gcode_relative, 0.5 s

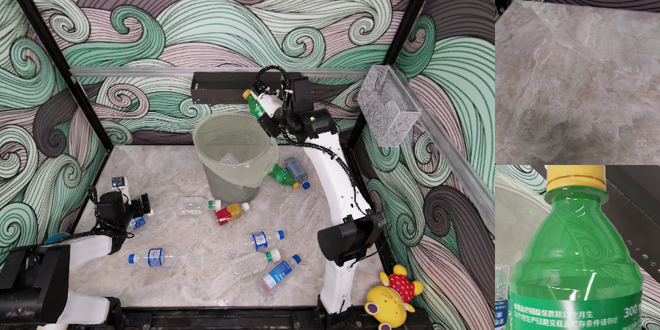R 491 -138 393, 78 33 -52, 57 -73 39, 59. L 384 335 112, 88 15 -46, 16 -99 -1, 94. Camera -128 -64 881, 65 -1 -76, -1 -100 1

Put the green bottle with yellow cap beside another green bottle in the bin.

T1 G91 G1 X22.2 Y72.1 Z-85.5 A-3.5 B9.1 C-0.7 S18.4
T2 G91 G1 X0.0 Y0.0 Z0.0 A0.0 B0.0 C0.0 S94.2
